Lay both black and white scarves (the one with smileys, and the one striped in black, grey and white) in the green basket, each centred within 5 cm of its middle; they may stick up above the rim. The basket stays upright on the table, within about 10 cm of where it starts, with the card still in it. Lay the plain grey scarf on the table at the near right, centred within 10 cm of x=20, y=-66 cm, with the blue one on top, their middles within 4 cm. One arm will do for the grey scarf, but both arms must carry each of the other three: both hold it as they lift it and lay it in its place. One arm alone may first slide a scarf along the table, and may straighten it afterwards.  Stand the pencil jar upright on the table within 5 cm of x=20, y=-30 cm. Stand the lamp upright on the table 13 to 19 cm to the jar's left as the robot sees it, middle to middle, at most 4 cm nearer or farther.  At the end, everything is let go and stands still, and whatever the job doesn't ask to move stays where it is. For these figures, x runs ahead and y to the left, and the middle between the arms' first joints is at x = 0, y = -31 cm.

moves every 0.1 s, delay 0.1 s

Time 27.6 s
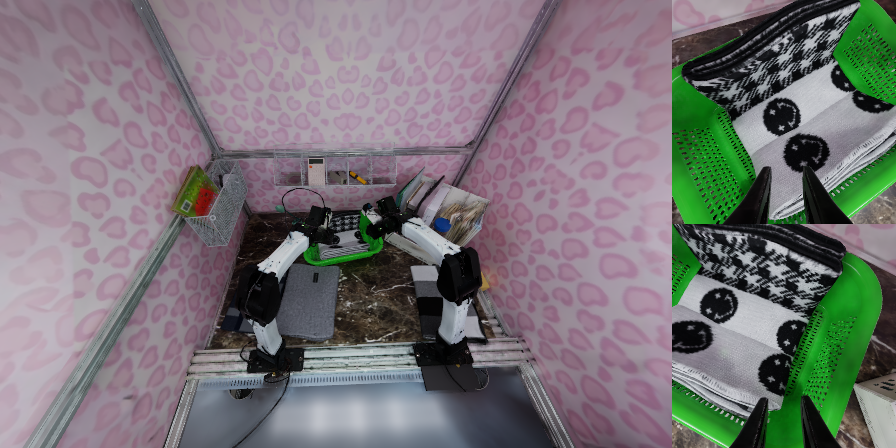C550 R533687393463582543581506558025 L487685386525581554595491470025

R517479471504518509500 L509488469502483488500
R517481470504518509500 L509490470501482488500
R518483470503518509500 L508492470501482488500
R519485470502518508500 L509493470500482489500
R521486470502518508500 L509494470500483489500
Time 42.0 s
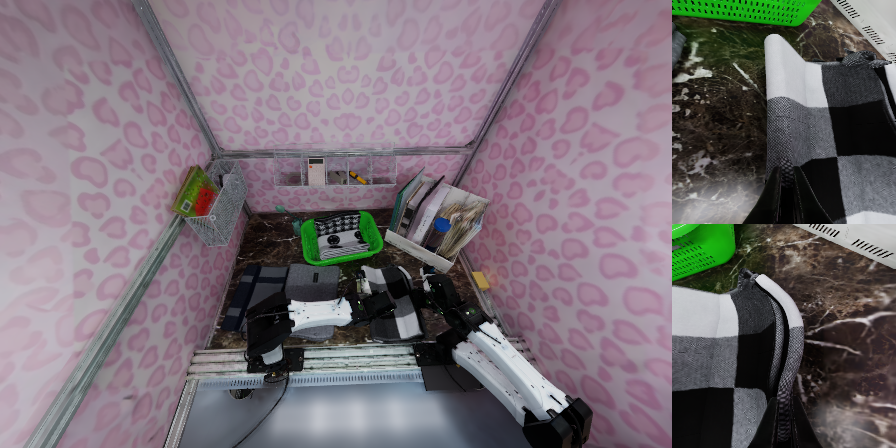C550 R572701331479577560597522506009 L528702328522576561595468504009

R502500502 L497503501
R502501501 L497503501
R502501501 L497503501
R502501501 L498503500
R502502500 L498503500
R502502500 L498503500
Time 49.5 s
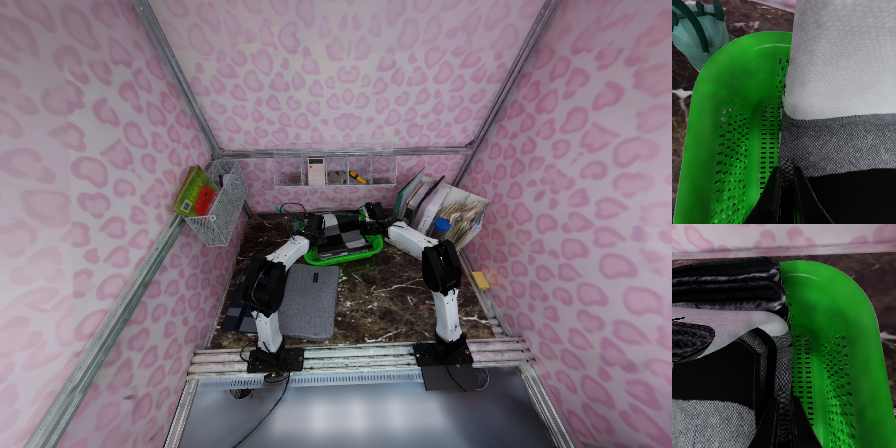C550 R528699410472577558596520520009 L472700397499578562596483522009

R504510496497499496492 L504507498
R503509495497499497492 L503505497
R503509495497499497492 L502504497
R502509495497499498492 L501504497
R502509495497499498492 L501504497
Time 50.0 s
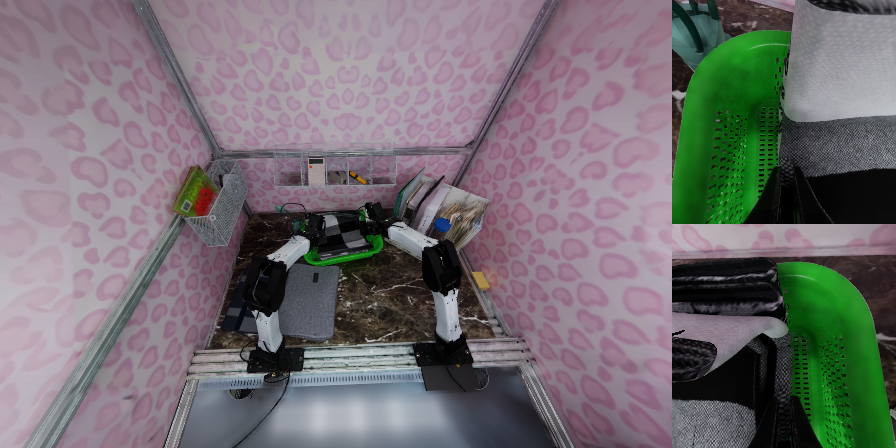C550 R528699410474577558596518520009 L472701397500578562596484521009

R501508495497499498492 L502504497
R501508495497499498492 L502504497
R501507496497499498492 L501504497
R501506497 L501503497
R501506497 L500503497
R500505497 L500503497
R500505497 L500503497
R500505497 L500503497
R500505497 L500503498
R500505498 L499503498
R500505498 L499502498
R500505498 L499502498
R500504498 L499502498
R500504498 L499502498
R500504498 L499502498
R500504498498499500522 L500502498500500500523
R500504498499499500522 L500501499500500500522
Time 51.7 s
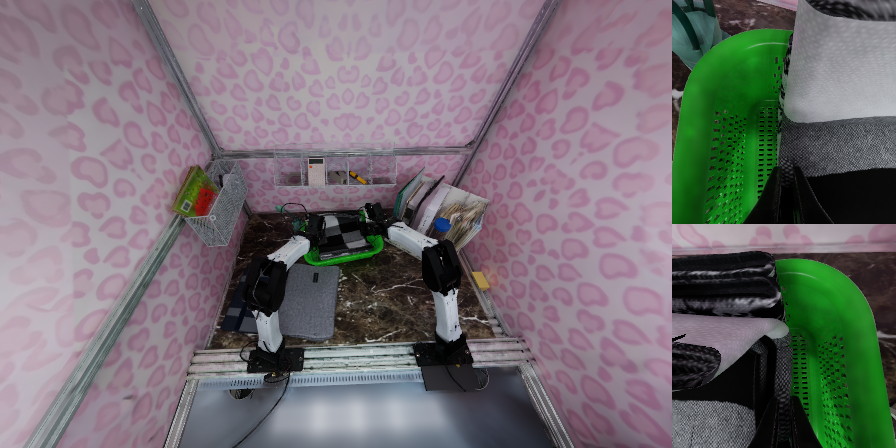C550 R529700410475578557597516520011 L472701397501579561597484520011

R499503499499500501517 L500500500500499499517
R495493505502502504500 L502491507504497497500
R496493505502503505500 L502492507504497496500
R496493505502503505500 L502492507503497496500
R498481504502503504500 L501479505503497496500
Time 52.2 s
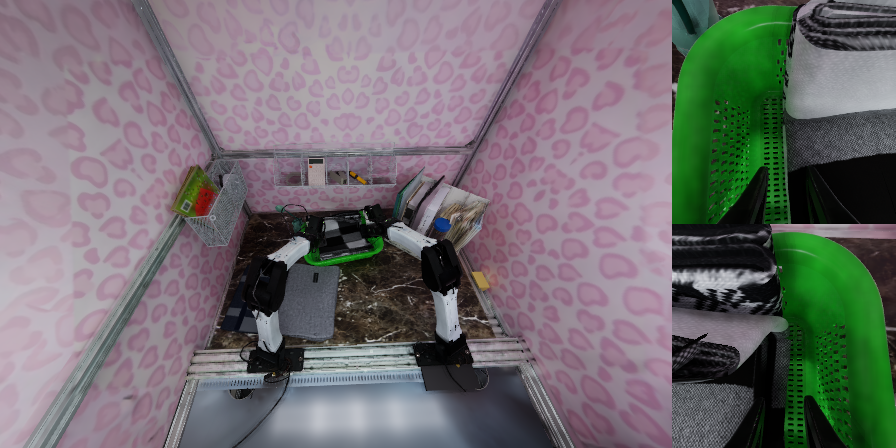C550 R530703408477581554597513522030 L472704395500581559597487518030

R500468502502502503500 L500467503503497497500
R503446500502501503500 L498445500503498498500
R505424500504501503500 L496424499505498498500
R502428503506501504500 L497430501507498497500
R506419501507501504500 L495421497508498497500
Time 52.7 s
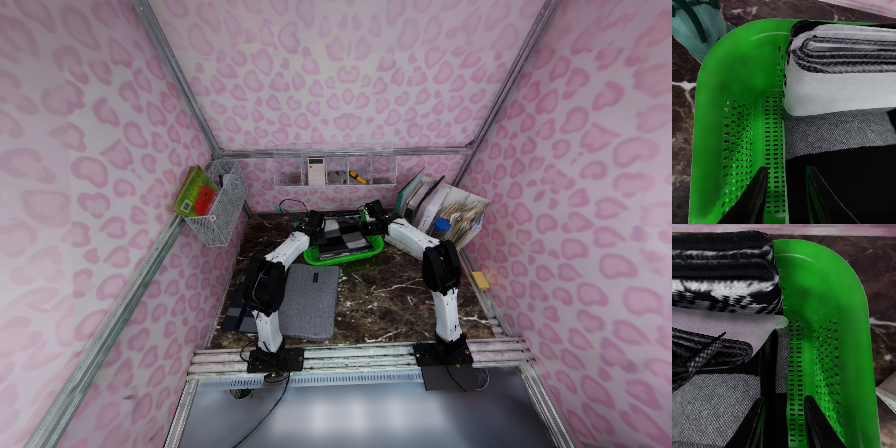C550 R530697407478583551597513521030 L472696394500583556597487520030

R509413497506501504500 L493420493507498498500
R508423498506501504500 L493435495506498498500
R506428492507500503500 L491439491506499498500
R506443482504498501500 L488446484504500499500
R502452468503496499500 L485455476503501501500
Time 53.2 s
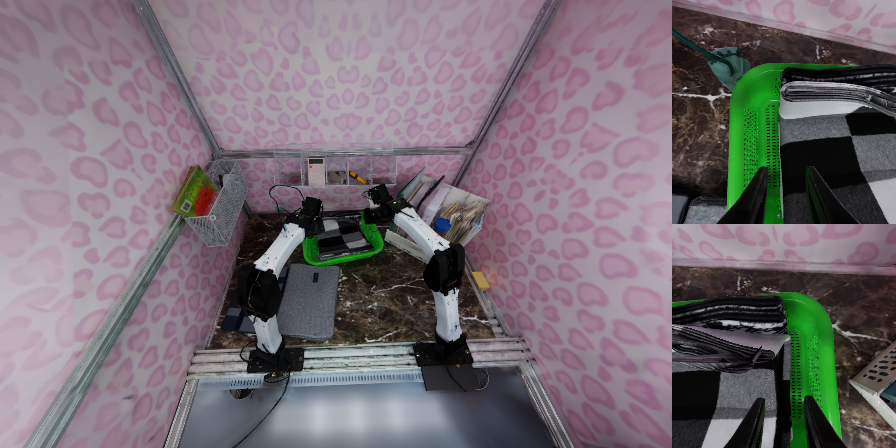C550 R532679407477582552597514520030 L471678392501583556597486519030

R498450461505494499500 L483461471504502502500
R496453462507493499500 L484468472504503502500
R492460459507492499500 L483478470503504503500
R492468459507492498500 L483485471502504503500
R494475457506492497500 L482490467501505504500
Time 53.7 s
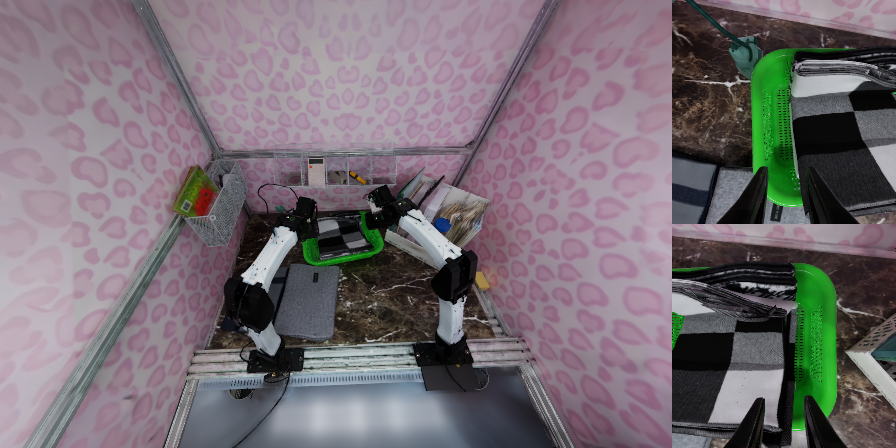C550 R532673392477586546596512526030 L467672381500585553598490516030

R496473469507494498500 L486485476503504502500
R495471470508494498500 L486484477504504502500
R495471468508494498500 L485485476504504503500
R495475459507493497500 L482489469503505504500
R496473468507494498500 L485487477504504503500
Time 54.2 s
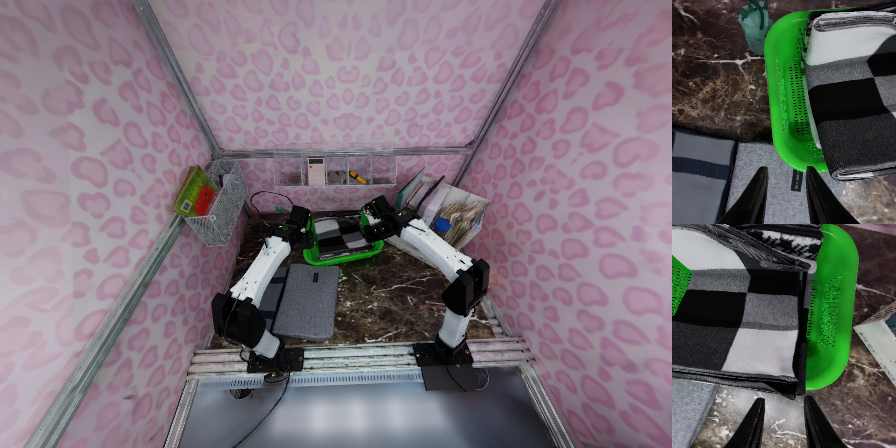C550 R530673377478588542594506535030 L462674369499588548599495511030

R494475470507495499500 L481488478503504502500
R492480470507495499500 L477492478502505502500
R490486462505495498500 L472498473500505503500
R492483470506496500500 L479495478502505502500
R490483476506498501500 L477495483502505502500
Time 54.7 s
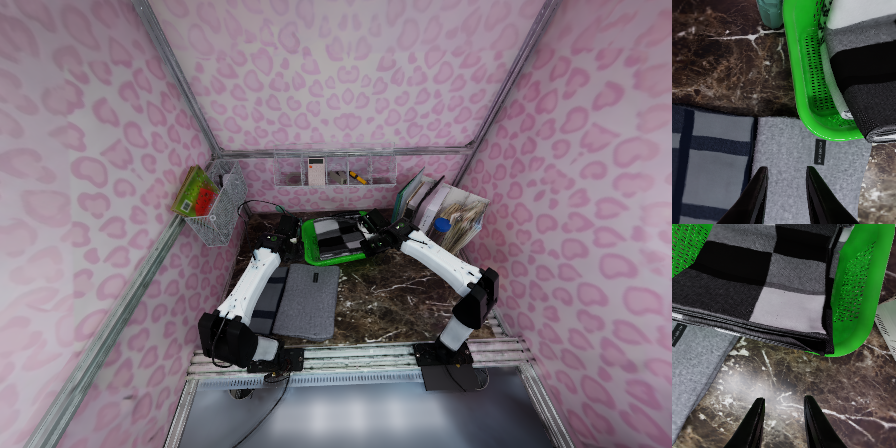C550 R526674361480590538589501545030 L454676357498590543600499507030

R489487478506500502500 L472499485501506501500
R485492475506499502500 L464504483499506502500
R487489480506500503500 L473501487500506502500
R485488487507501504500 L475500490501507501500
R483488492508502506500 L472502493500507501500
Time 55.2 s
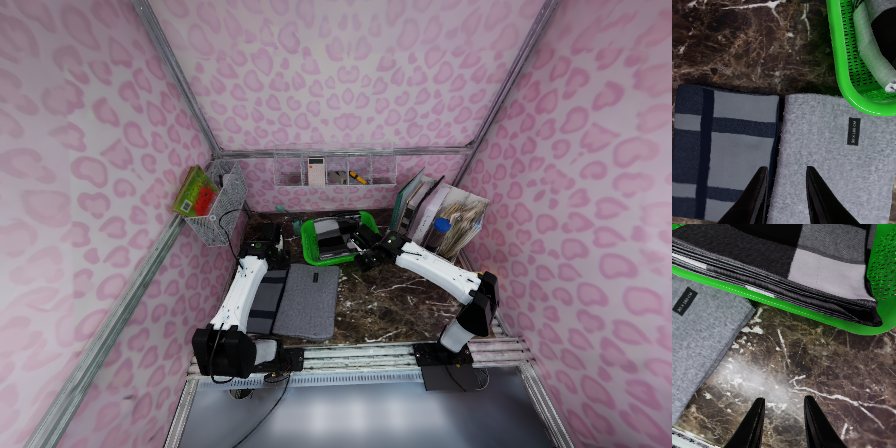C550 R521679350483592535587497550030 L443680350498593536600500504030

R479493489507501505500 L464506492499506501500
R482491492507501506500 L472502494501505501500
R480492494506502506500 L474505495500507501500
R479497495506502506500 L472508495499507501500
R475502492505502505500 L464511495497507501500
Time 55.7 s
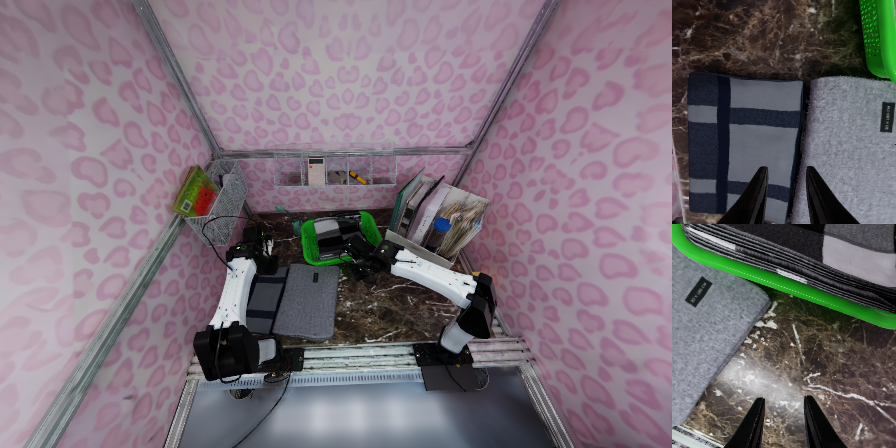C550 R515682344482592535586497552030 L430684346500595530600500502030

R478501495505502505500 L472509497498506501500
R477501496505502505500 L473509497498507501500
R477501495505502505500 L471509496499508501500
R474503492505501505500 L464512494498507501500
R478501494505501504500 L471508496499506502500
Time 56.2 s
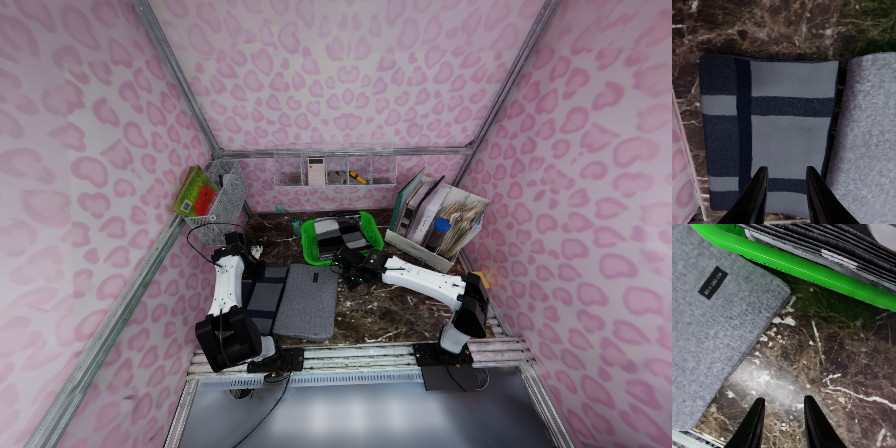C550 R509687338482592534585497553030 L417691342502598521600498499030

R478502494504502504500 L472508497498507502500
R476502495504502505500 L469508497498507502500
R472504492504502505500 L461511496497506502500
R476500495505501506500 L467504500500505503500
R475499495505501506500 L468502502501506504500
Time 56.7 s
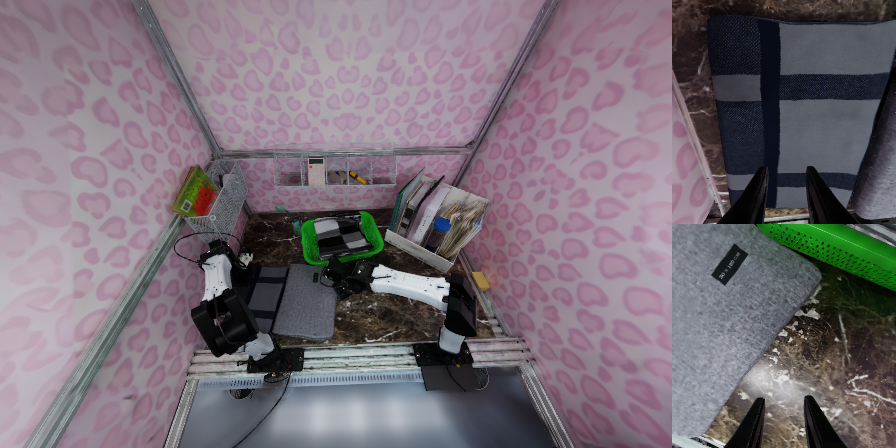C550 R502695332484593532584496555030 L405699337505599511600495496030

R475498497505502506500 L468501503501506505500
R475500497505502506500 L464503502501505505500
R475499497504502506500 L465503501500504505500
R478492501505502507500 L472500502501504506500
R478489504505502507500 L476498505503504506500
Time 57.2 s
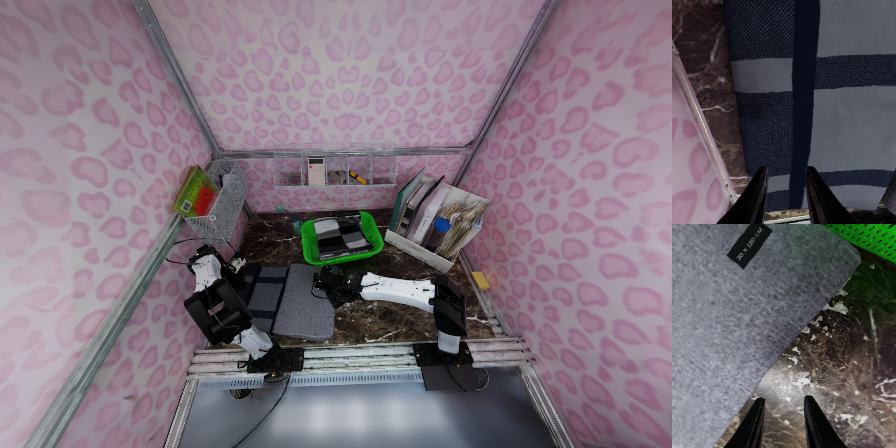C550 R497701327485594531583495556030 L396704335507600506599493492030

R478488506506502508500 L479498506504503506500
R477488507506502508500 L480498506504502506500
R478487507506502508500 L481498506503501505500
R479487507506502508500 L482498507503501505500
R479486507506501508500 L482498506503501505500
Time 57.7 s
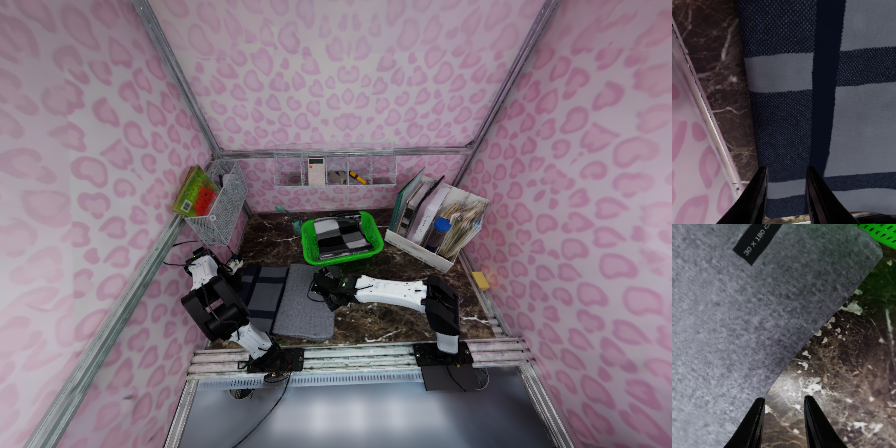C550 R494705326485594531583495555030 L392707335507600506599494490030

R479485507506501508500 L482498506504501505500
R480484507506501508500 L483496506504500506500
R481483507506501508500 L486494506504500505500
R483481507506501507500 L488493506503500505500
R484480507505502507500 L490493505503500505500
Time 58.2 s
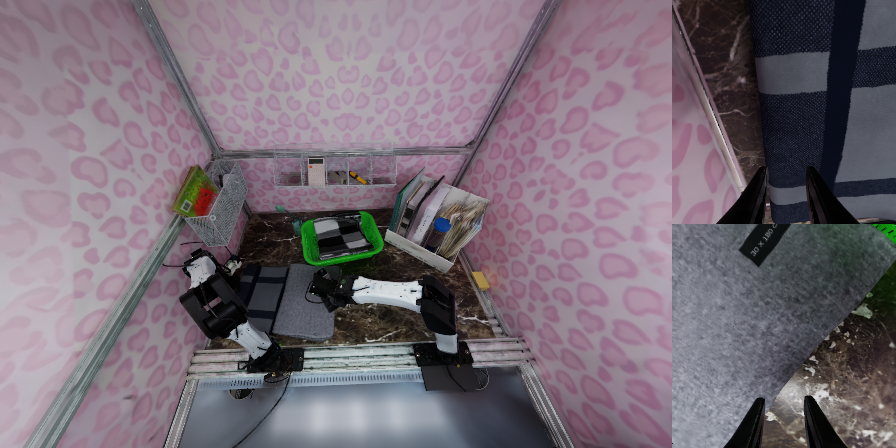C550 R492707326485594531583495555030 L389708335506600506599495490030

R485481507505502507500 L490493505503500505500
R487481506505502507500 L490493505503500505500
R490484505504501506500 L491493504503500504500
R493487504503501504500 L493493504502500503500
R495490503502500503500 L495494503
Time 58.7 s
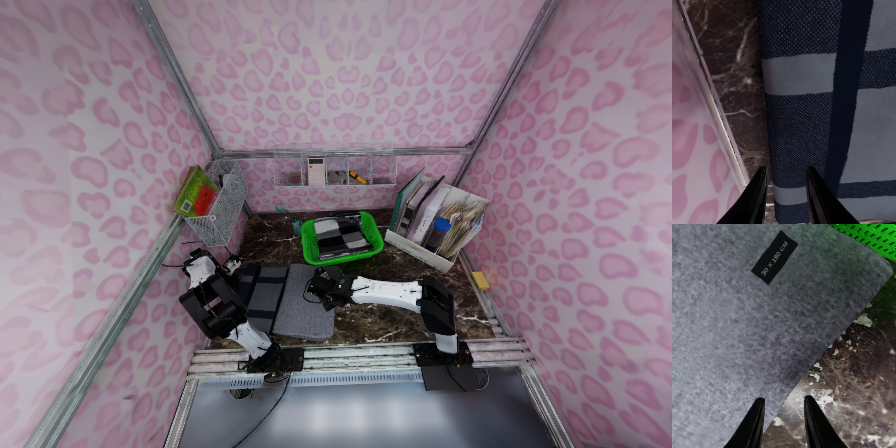C550 R489704327482592533584497554030 L388708336504600507599497490030

R497492502502500503500 L498496501
R500495500
R501497499
R502497499
R503498499
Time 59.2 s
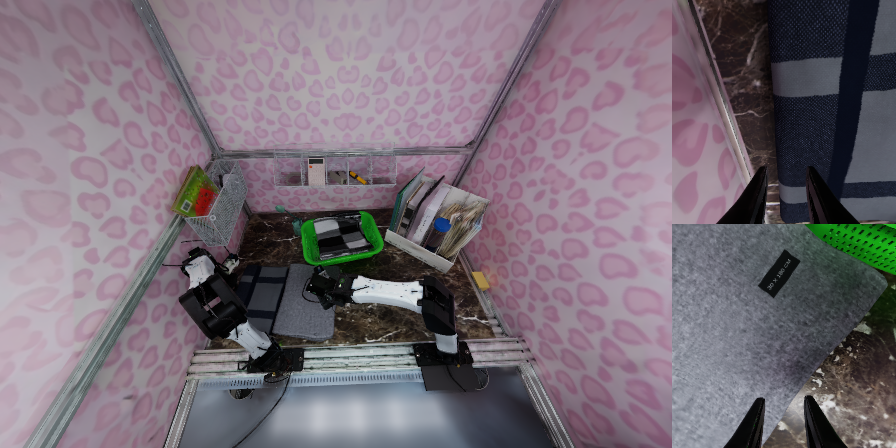C550 R487702328479591535584498554030 L387707336503600508599498490030

R503500499
R503503498
R503504499
R502503499
hold
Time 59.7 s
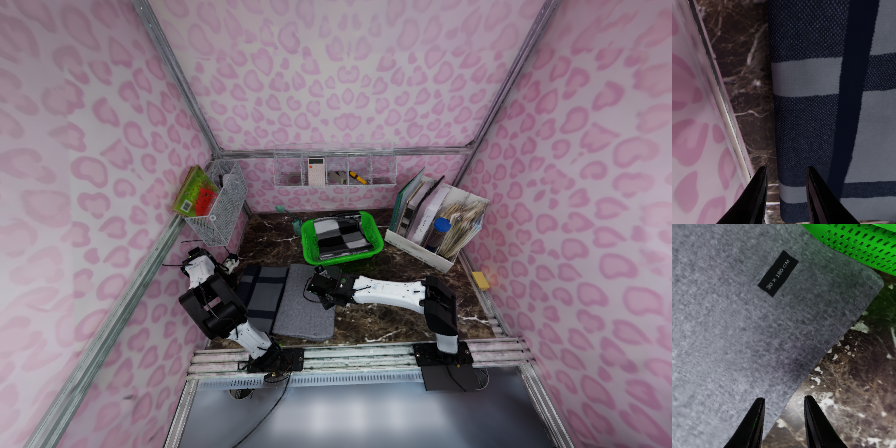C550 R488702328479591536584498554030 L387707336502600508599498490030

hold
hold
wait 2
R500509501500499499515 L500509499500500499509
R501518502500498500515 L499518499500500497509
R501524502500497500508 L500524499499500497505
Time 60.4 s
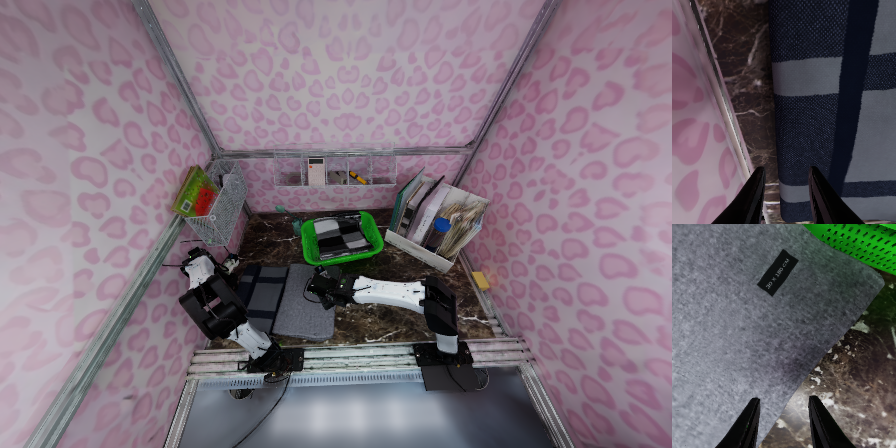C550 R488703328479591536584498554040 L387707336502600508599499490036

R501524502 L500526501500500497500
R497518504 L501527502500500496500
R495513504 L501524502499500496500
R495513503 L501521503500500496500
R497515503 L502520503500501497500
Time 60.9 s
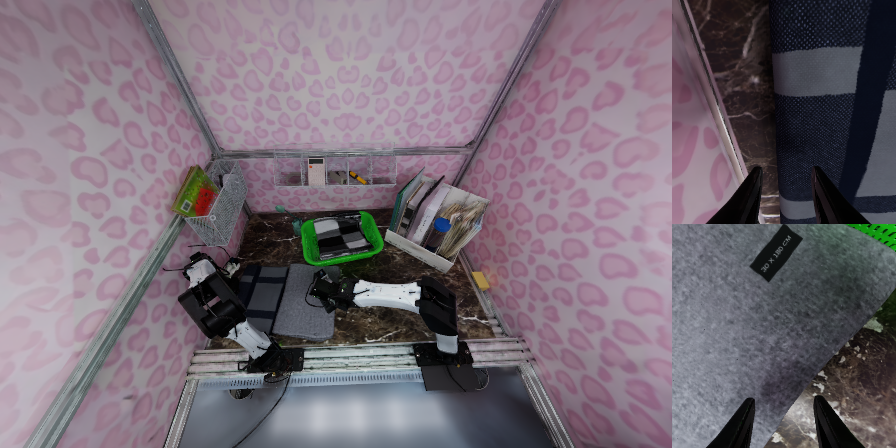C550 R489709328478591536583498556044 L386713335503600508600498491038

R498517502 L503520502500501497500
R500519502 L504521501499500496500
R500520501498499498500 L503521502499500496500
R500519501498499498500 L503519502499500496500
R500518501498499497500 L504515501499500496500
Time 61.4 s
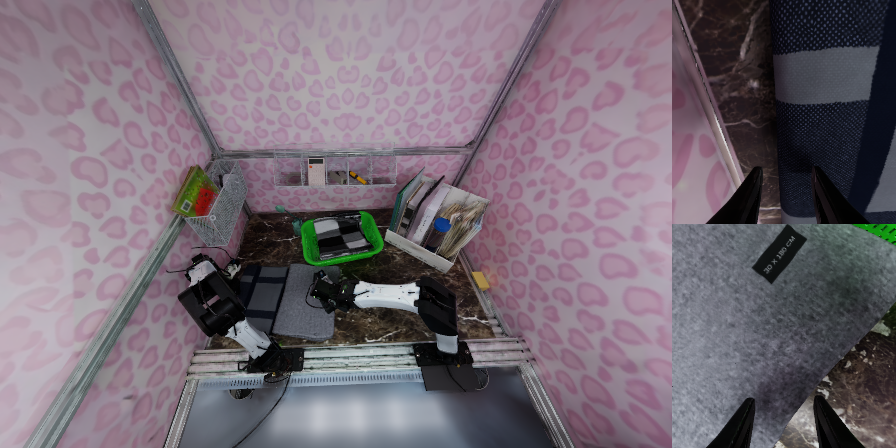C550 R488710328476590536583499556044 L385716335503600509599498490038

R501517501497499497500 L504513501499500496500
R501517501497499497500 L505512500499500496500
R501516500497499497500 L505512500499500496500
R501516501497500497500 L505512500499500496500
R501514501498500498500 L505511500499500496500
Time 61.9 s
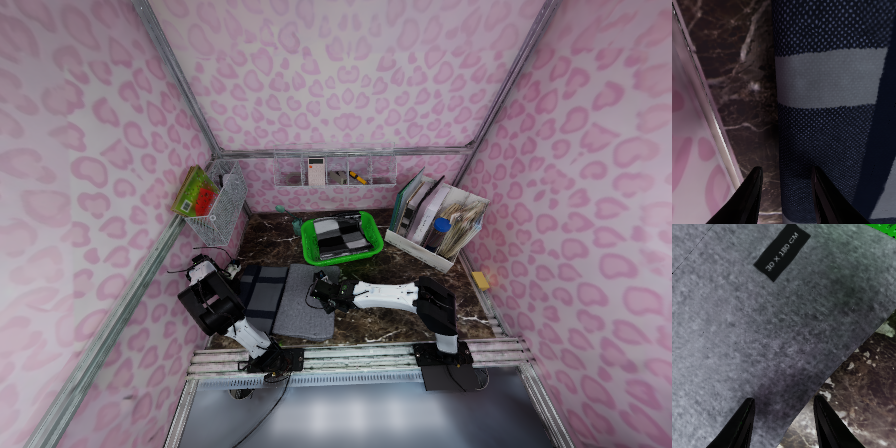C550 R488712328476590536582499557044 L385717336503600509600498490038

R502509501 L505510500499500497500
R502509500 L505509500499500497500
R503509499 L505508500
R503509499498500497460 L505508500499500497462
R503508499498500497460 L505508500499500497462
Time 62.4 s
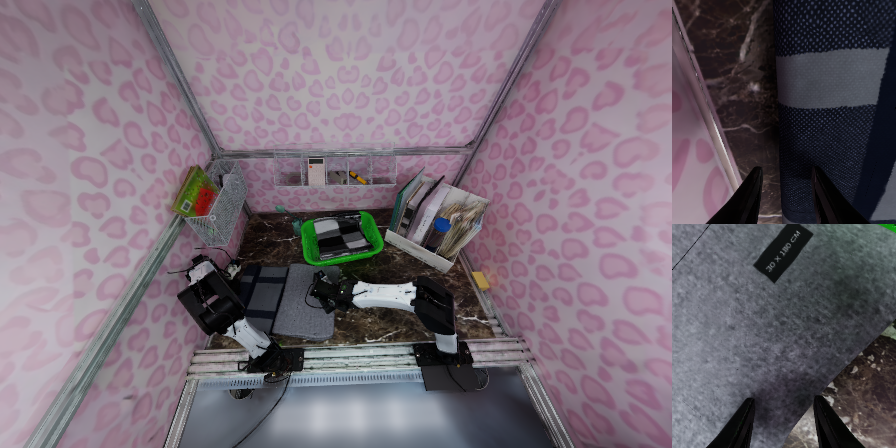C550 R487713328475590536582500557034 L386718336504599509599497490027

R506508499499500496477 L502507499498500499484
R508507498499500496491 L503507498498500499493
R508508498499500496491 L503507498498500499493
R508508498499500496491 L503507498498500499493
R508507498499500496491 L502507498
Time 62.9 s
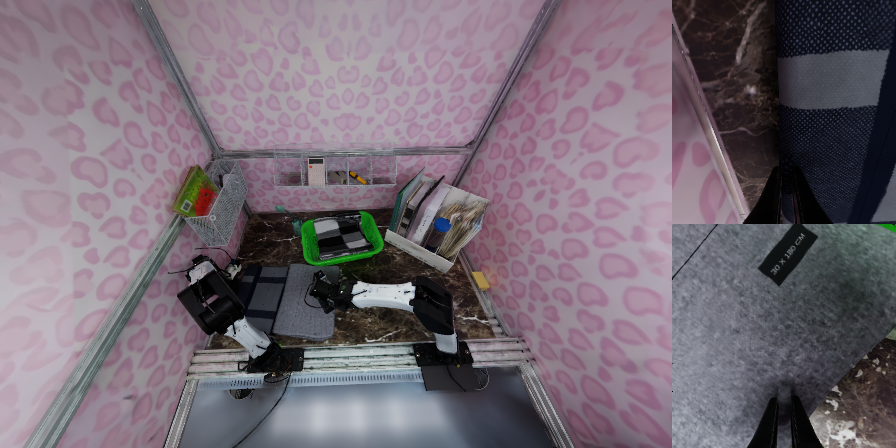C550 R486713328475590535582501557010 L386718336505599510599496490009

R507507498499500496491 L502507498
R507507498499500496491 L502507498
R507507498499500496491 L503507498
R507507498499500496491 L503507498
R507507498499500496491 L502507498
R507507498499500496491 L502507498
R507507498499500496491 L502507498
R519504497499499496491 L509504495
R530500496499499496491 L516502492498499498493
R544497494499498496491 L524499488498498498493
R554493493499497495491 L530497485498497497493
R544492493499497495492 L529497486497497495493
R541490494499497496492 L531496485496496495493
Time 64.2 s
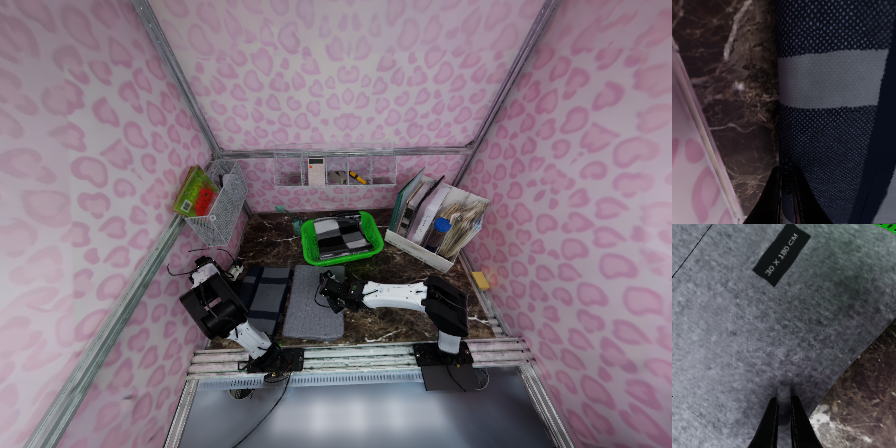C550 R497713329475590535582500558009 L389718335503599511600498491009

R540488495499497498492 L532495485497495495493
R539487495 L533495484497495495493
R542487496 L535494484498495495493
R542487497 L535494484498495496493
R545487497501498502492 L538494483498495496493
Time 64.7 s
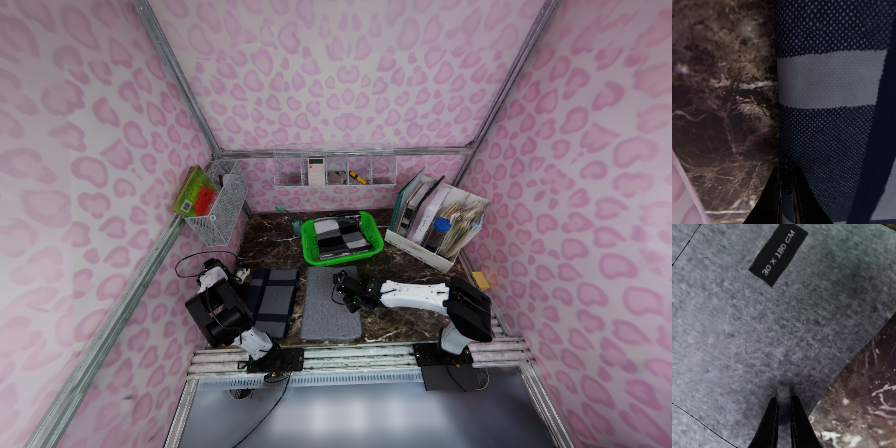C550 R512713328479592533581498559009 L399718331506599510600495494009

R532487498501498503492 L529494486498495497493
R531487498502498503492 L530493488499495497493
R531487499502497503492 L533494490499495497493
R540487499502498503492 L541493489499496496493
R530487499502498503492 L532493492499496497493
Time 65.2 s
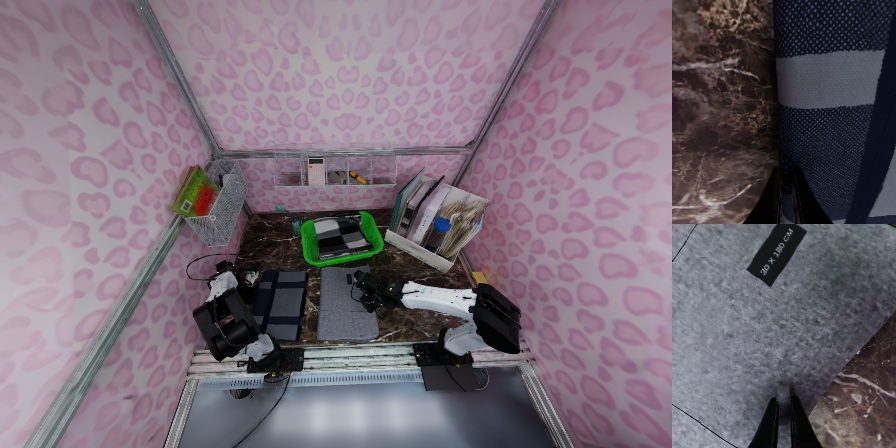C550 R528713328479593532580498559009 L411718328508599509600492497009

R529488498503497503492 L533493493499496497493
R530489498503497503492 L537493496499496497493
R539490498502498503492 L545493496500496497493
R528488499503498503492 L534493496500496497493
R528489499503497503492 L533493496500494497493
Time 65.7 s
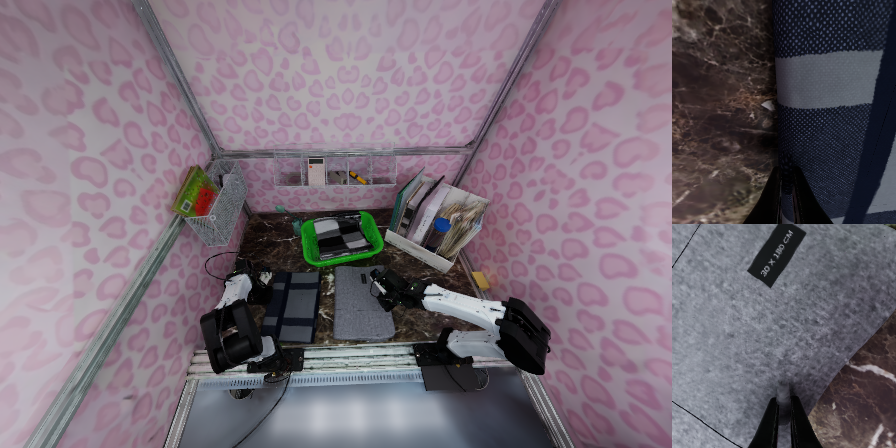C550 R543712329479593531581498558009 L425718327512599508599489495009

R530491498503496503492 L535493498500494497493
R539492498502497502492 L544493500500495497493
R528492497503497502492 L533493500501495498493
R527492496503495502492 L532494500501494497493
R530493496502495502492 L534494501502493497493
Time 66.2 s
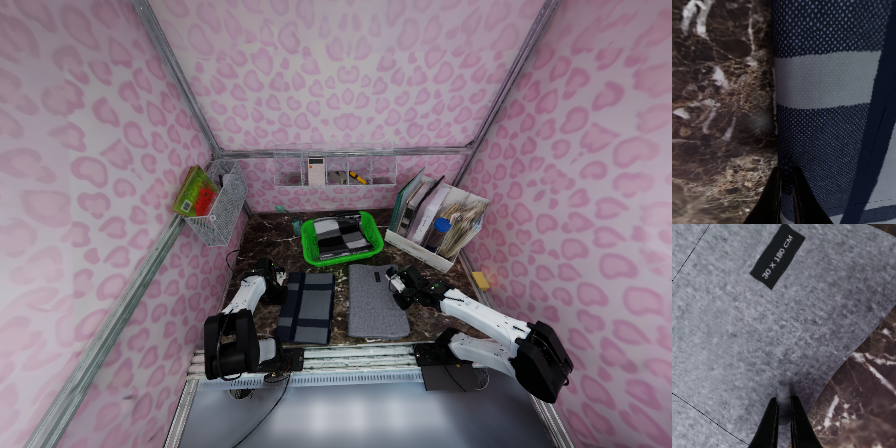C550 R557711330479592532582499557009 L440718326515599506599485495009

R538493496502496502492 L542494501502495497493
R527493496503495501492 L532494501501495498493
R525494495503493501492 L531494501501493497493
R527495495503492501492 L534494503501493497493
R535495496503494502492 L542494504502494497493
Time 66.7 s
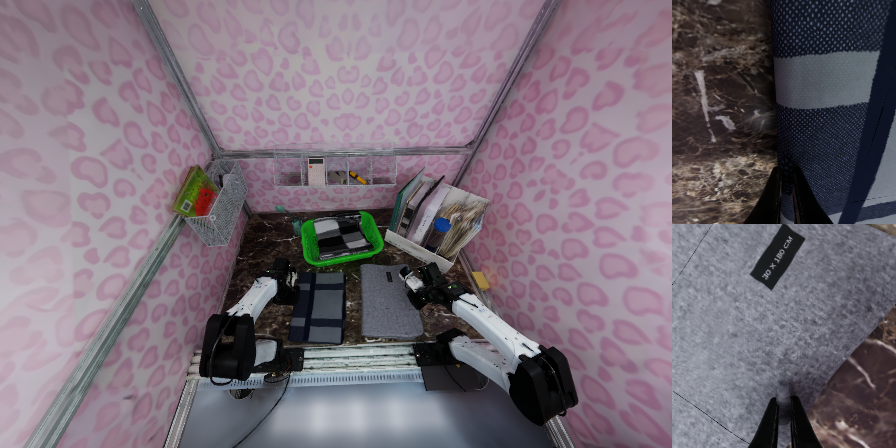C550 R571711330478592531582500557009 L453718326517598506598483496009

R524494496503494501492 L532494504502495498493
R523495495503492501492 L531494506502493498493
R526495495503491500492 L535493506502493497493
R535495496503493500492 L543493507502494497493
R524493499504492499492 L533493507502495497493
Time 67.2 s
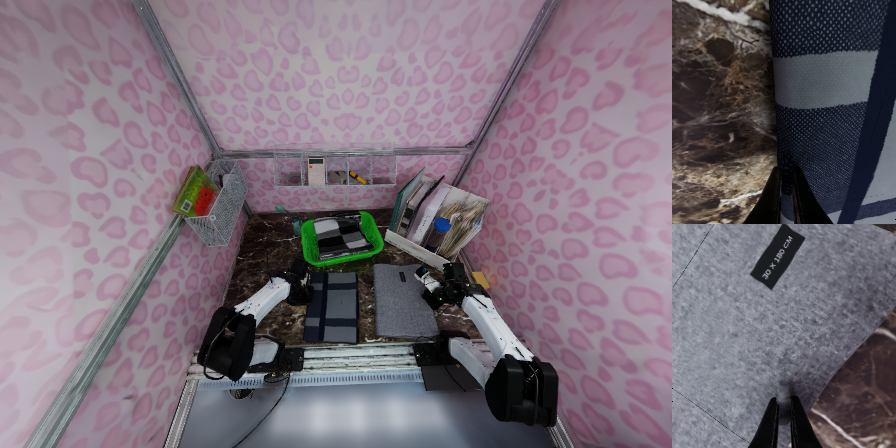C550 R586711330476592532583502555009 L468718326520598506598480496009

R524492500504492499492 L532493508502494498493
R526492500504492498492 L531493508502494498493
R530492500504494497492 L534493508502495498493
R526492501504494496492 L530493508502496497493
R519492501504494495492 L522493507503496498493
